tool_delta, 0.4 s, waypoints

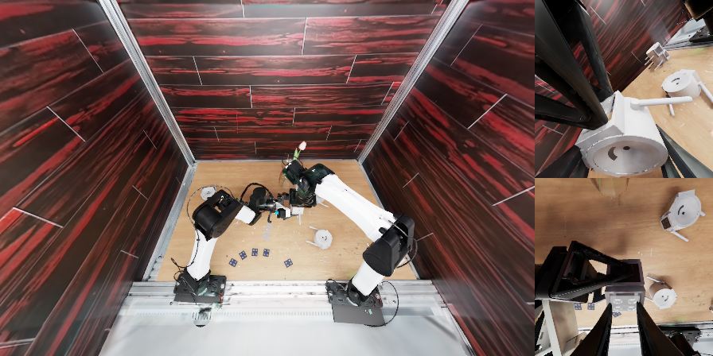R 132 609 345, 0 98 19, 100 1 -8, 32. L 130 661 365, 100 1 -5, -4 73 -69, 72. Camera 795, 0 78 63, 100 1 0

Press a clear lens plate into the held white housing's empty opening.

R500500499500500501489 L500500500500500500459
